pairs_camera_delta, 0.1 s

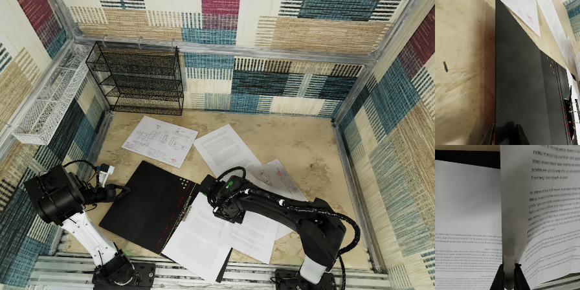R 43 252 892, 3 50 87, 93 30 -20, 8. L -369 182 1009, 75 -6 66, 64 -17 -75, 18. Camera 967, 3 -57 -82

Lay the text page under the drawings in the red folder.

R: position x=-12 y=+33 z=-20 rotation rx=-0.1 ry=+1.4 rz=+2.1 grip=-8 | L: position x=+0 y=+0 z=+0 rotation rx=+0.0 ry=+0.1 rz=-0.1 grip=-4
